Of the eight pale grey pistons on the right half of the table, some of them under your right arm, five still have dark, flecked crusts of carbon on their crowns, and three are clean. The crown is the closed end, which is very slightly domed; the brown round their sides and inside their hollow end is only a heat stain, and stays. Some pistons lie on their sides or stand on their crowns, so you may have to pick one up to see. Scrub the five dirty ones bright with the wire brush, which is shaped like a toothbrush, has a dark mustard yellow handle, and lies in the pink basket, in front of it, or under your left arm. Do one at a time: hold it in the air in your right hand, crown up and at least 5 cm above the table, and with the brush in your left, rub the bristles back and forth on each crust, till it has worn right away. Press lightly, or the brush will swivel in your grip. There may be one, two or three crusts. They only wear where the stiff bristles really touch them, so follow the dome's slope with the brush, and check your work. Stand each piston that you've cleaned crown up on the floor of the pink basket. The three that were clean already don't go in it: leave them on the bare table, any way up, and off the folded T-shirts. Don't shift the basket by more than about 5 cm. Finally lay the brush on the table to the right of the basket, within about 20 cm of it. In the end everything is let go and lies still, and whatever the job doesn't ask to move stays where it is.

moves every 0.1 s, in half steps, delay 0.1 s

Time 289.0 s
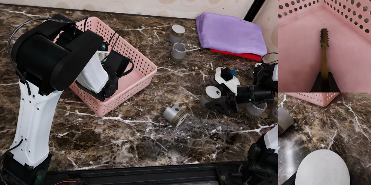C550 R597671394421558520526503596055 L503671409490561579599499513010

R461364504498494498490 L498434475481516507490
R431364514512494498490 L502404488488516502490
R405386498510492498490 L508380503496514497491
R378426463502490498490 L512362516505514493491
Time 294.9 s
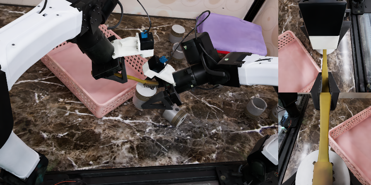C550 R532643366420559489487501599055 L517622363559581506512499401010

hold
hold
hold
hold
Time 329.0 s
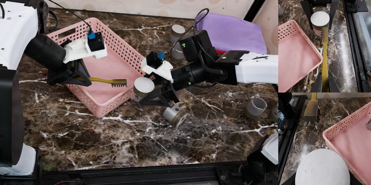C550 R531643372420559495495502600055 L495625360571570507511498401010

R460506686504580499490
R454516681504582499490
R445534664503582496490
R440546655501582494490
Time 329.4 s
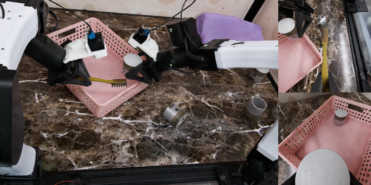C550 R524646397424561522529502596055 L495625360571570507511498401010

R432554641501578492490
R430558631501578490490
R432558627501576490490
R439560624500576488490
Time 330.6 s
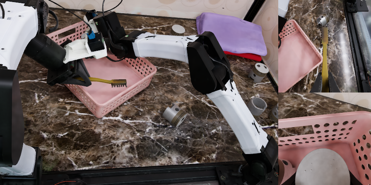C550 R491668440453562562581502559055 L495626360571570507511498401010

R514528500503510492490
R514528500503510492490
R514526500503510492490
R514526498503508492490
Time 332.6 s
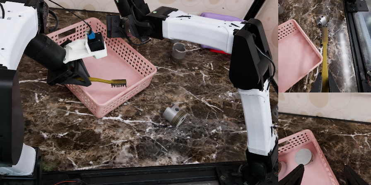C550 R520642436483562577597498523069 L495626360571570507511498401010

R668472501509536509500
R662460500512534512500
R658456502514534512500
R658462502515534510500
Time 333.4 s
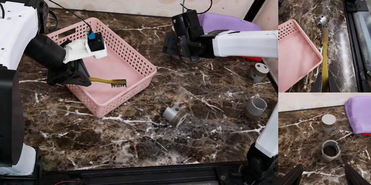C550 R573649433513562577599497487074 L495626360571570507511498401010

R656480497511530506505
R654482497512528504500
R650484496512526504500
R648488496510524503500
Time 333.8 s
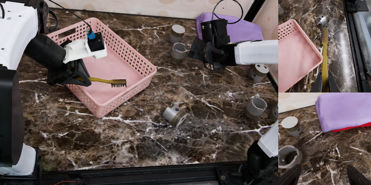C550 R600652431528561574594497467080 L495626360571570507511498401010

R646488496510522503500
R644488498510522501500
R644490496510522501500
R644492496508522499500
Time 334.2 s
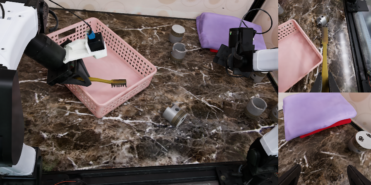C550 R626655429541560568586498450080 L495626360571570507511498401010

R649500490506524501506
R650510484502526500506
R597514488498514502500
R541508496
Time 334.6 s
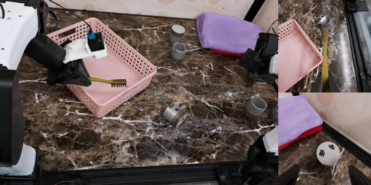C550 R652657426554559560575499433085 L495626360571570507511498401010

R499492508502492500500
R492486511502492500500
R493488507502492500500
R493490507502494500500
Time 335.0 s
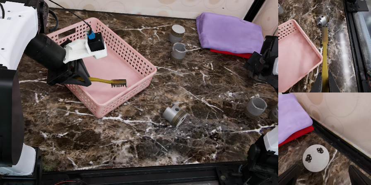C550 R656659425556559558573498432086 L495626360571570507511498401010

R493490505
R495490503
R497490504
R500490502
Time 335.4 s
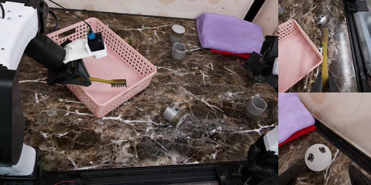C550 R655659426554560559575498434086 L495626360571570507511498401010

R500490502
R502488502
R502490502
R502494500
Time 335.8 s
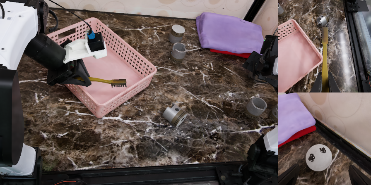C550 R655658426554559560575498434086 L495626360571570507511498401010

hold
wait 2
R506502517504500499500
R511508536510498498500
R515532547506498499500
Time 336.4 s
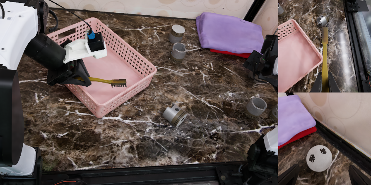C550 R655657427554558561575499434086 L495626360571570507511498401010

R521562550
R517572535496500501500
R515566520
R513550508496502501500
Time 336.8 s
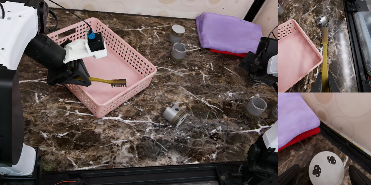C550 R656665433553558562576500435086 L495626360571570507511498401010

R512540504
R510530501496502499483
R510524500496502499483
R510522498496502501491
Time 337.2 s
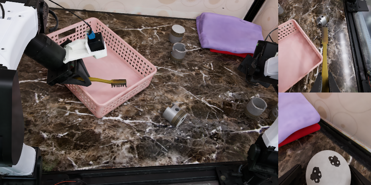C550 R656668434553558562576500435074 L495626360571570507511498401010

R510522498
R509522497
R509522497
R509520497
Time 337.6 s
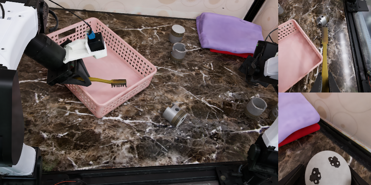C550 R656669434553558562576499435069 L495626360571570507511498401010

R504512499
R502504500
hold
R500500500500500500460
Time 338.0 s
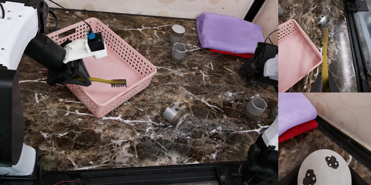C550 R657671433553560560576499435069 L495626360571570507511498401010

R500500500500500500460
R500502500500500500460
R500500500500500500460
R473494490487474504460
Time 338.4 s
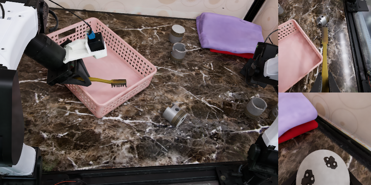C550 R657671433553559560576499435055 L495626360571570507511498401010

R446488480474446508490
R432438471478428509490
R426388467489420508490
R419356463503418505490
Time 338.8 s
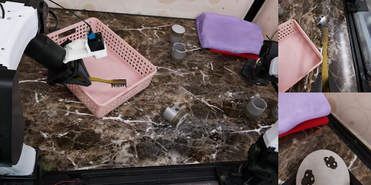C550 R653667432537566565588498452055 L495626360571570507511498401010

R409352460512418502490
R381402446508418501490
R359446432502418500490
R342488419496420501490
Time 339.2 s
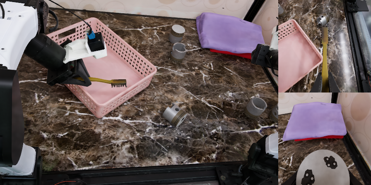C550 R643643428512559580599499486055 L495626360571570507511498401010

R333510412491420503490
R331512412495422503490
R337506413498424502490
R339502415502426502490
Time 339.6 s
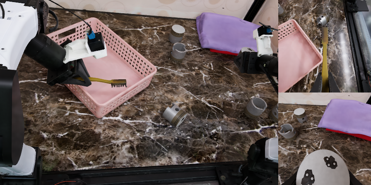C550 R620642417482561578597500522055 L495626360571570507511498401010

R343498418502426502490
R345500418502426502490
R347500416502428502490
R347502414502426502490
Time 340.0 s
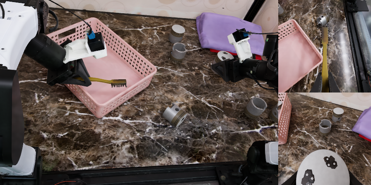C550 R596642407456560567583499556055 L495626360571570507511498401010

R349502412501426504490
R352502411501426504490
R352502409499426504490
R354500409499426504490
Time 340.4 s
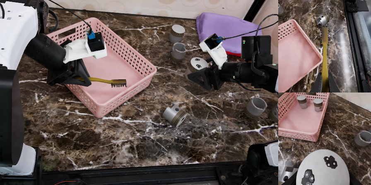C550 R572643395434560545556499583055 L495626360571570507511498401010

R355488413503426507490
R360480410505426507490
R365478403505426509490
R377476392503430509490
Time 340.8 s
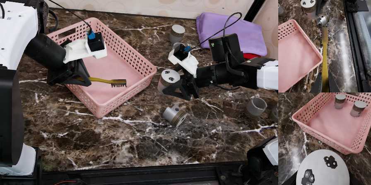C550 R550646382423562516521501598055 L495626360571570507511498401010

R390476384501434508490
R430478415501454508490
R467482449499472508490
R494486475497486506490
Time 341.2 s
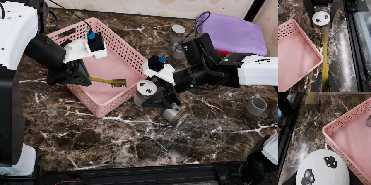C550 R533645369421561494492500600055 L495626360571570507511498401010

R498488484497492504490
R498488486497492504490
R498488486497494504490
R498488488497494504490
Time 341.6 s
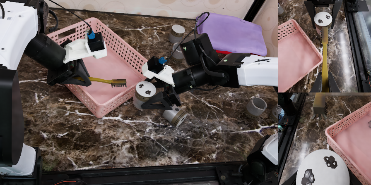C550 R533645367421560492489500599055 L495626360571570507511498401010

R497490491
R499490496
R500492498
R500494498
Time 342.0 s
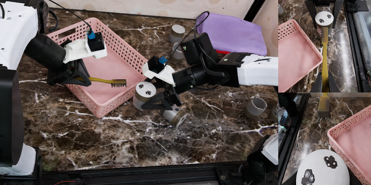C550 R532644366420559489487501599055 L495626360571570507511498401010

R500496500
R500496500
R502496502
R500496502
hold
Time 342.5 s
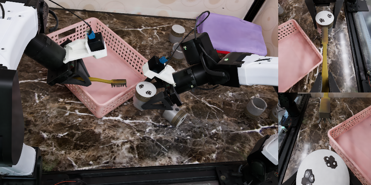C550 R532643366420559489487501599055 L495626360571570507511498401010

hold
hold
L505482521498488498491
L510462542497474495491
L540464544499474494491
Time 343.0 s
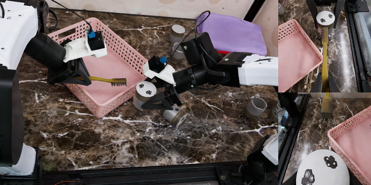C550 R532643366420559489487501599055 L495624361571570509514498401010

L568478533500482490491
L577506514497490491491
L568526506497490493491
L545544495492492497491
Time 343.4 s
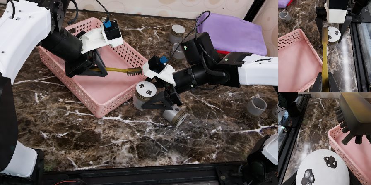C550 R532643366420559489487501599055 L505621364573567511518496402010

L532550491492494499491
L515534496496494501491
L506520501
L501506504
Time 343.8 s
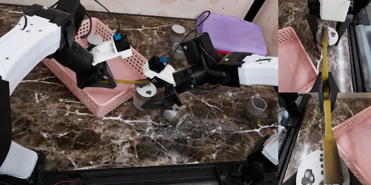C550 R532643366420559489487501599055 L510627362574567507519490402010

L500506502
L498508500
L498508498
L498506498
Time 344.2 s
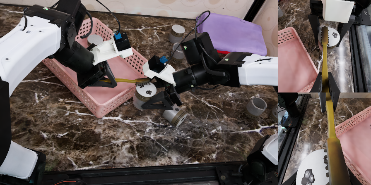C550 R532643366420559489487501599055 L511628363574567509520490403010

L500504500
hold
hold
R498500498 L497516493494498501491
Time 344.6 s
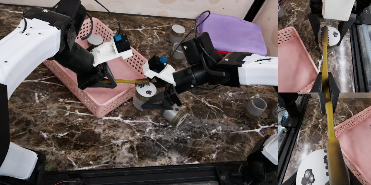C550 R532643366420559489487501599055 L510628363573567510521492403010

R499500494 L494528485488496502491
R493500479500494500490 L492532485484494502491
R483498463500488502490 L488534484481492503491
R489496478500492502490 L490528486489500504491
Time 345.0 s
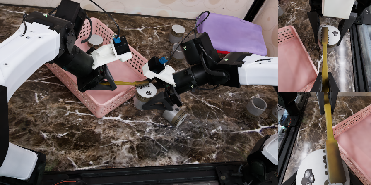C550 R533644365421561489487501599055 L511630362574567509521490403010

R496492501501498504490 L490526486497506506491
R504490527501506506490 L492522489499508508491
R509490536501510506490 L492522487499508508491
R500488516503502507490 L492520489491500507491
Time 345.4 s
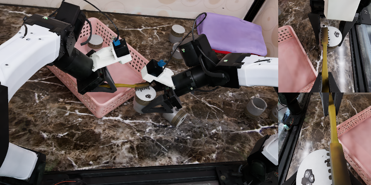C550 R533645365422562488487502599055 L511631362575566509520491402010

R487490490503494507490 L487520490483492506491
R478488468501486506490 L487520490481490505491
R474490458501484506490 L485520492481490505491
R483488479501490506490 L490520488489498506491
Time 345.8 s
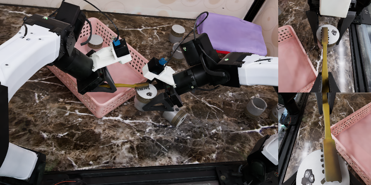C550 R533645365422562489487502599055 L511631362574566509521490403010

R493488505501500508490 L490520488497504508491
R504488529501506508490 L492520489499506508491
R508488538503510509490 L492520487499508508491
R500488516503502509490 L490522488491500507491
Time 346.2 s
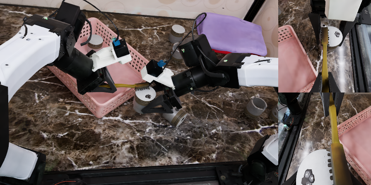C550 R533645365422562488487502599055 L511631362574566509520490402010

R486488488501494508490 L488522488483492506491
R477488466501486506490 L485522490481490505491
R474490456501482506490 L485522490481490505491
R483488477501490508490 L488522488487496508491
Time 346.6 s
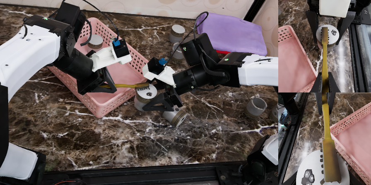C550 R533645365422562489487502599055 L511631362575566509520489403010

R495488505501500508490 L488522488491500509491
R501488520501504508490 L493494503501502506491
R502488525503504509490 L500468516510502503491
R499488518503502509490 L499466510516512517491
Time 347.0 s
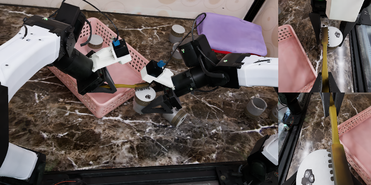C550 R533645364422562488486502599055 L511631362574566509521489403010

R497490508501500506490 L495470503520522527491
R496494497 L502474502526526528491
R497494495 L505476507528524529491
R497494495 L510490498521524521491
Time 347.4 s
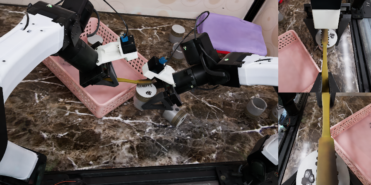C550 R533644366421561490488500599055 L512626362569572510513502401010

R497496495 L518502489516524517491
R499496496 L512508488508516511491
R498496498 L505506495503510509491
L496504501501504506491
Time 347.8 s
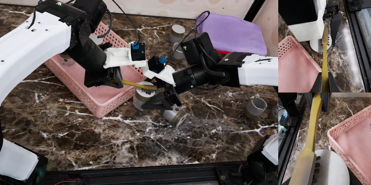C550 R532643366420560490487500599055 L515625361564576509502511401010

L496504501
hold
hold
hold
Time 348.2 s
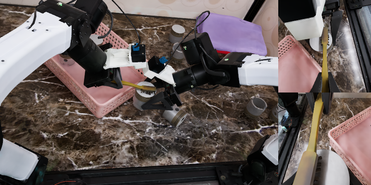C550 R532643366420559489487501599055 L514626361563577509501511401010

R500502498 L497510495495502503491
R498500498 L494522489493500503491
R503500507 L485530492491496505491
R507500517500506500490 L476536496489492504491
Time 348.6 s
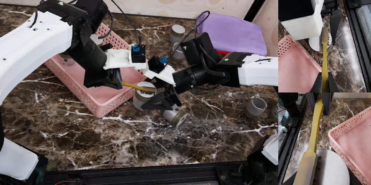C550 R532643366420559489487501599055 L514626361563577509500511401010

R501500504500502500490 L484534487487496506491
R492498487500496500490 L491532480489498506491
R484498469500490500490 L500530474489504508491
R482498461500486502490 L503530470489506508491
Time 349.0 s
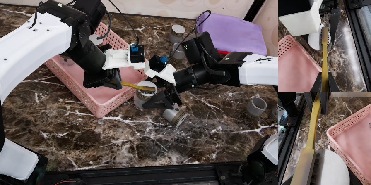C550 R533644367420560489488501599055 L514627361564576508500510401010

R489498480502492502490 L493530481491500509491
R499496506502500502490 L481530493491494509491
R507498523502508502490 L471530504491488509491
R509496532502510502490 L467530507491486509491
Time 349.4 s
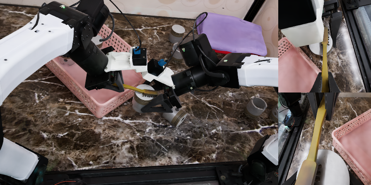C550 R532644364421560487485502599055 L515627359564576506498510401010

R502496512502504502490 L476530498491492509491
R492498489502496502490 L488530486491498509491
R482496469502490502490 L500530476491504509491
R480496459502486502490 L504530470491506509491
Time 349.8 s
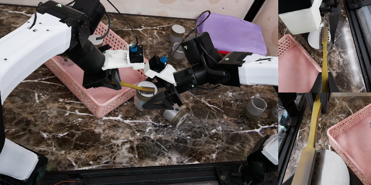C550 R533644366421560489488502599055 L514627361564576508501510400010

R487496478502492502490 L493530481491500509491
R497496506502500502490 L481530493491494509491
R506496525502508502490 L469530505493488509491
R509496532502510502490 L464532509493486509491
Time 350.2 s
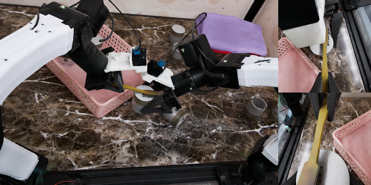C550 R532644363421560487484502599055 L515627359565576506498509400010

R502496512502504502490 L474532498490490511491
R492496489502496502490 L488530486490498511491
R493496491502496502490 L501504494499500506491
R497496504502500502490 L507476507508502503491
